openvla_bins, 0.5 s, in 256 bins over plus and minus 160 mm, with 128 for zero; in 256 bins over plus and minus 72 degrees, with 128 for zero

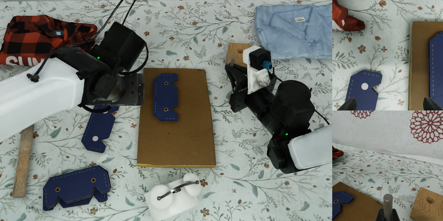R 149 -95 716, -47 -71 53, 88 -41 23, 7. L -106 -41 706, 2 3 100, 100 0 -2, 77. Camera 696, 1 -48 -88

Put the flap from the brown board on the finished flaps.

128 128 128 128 128 128 0 205 108 149 125 132 131 247
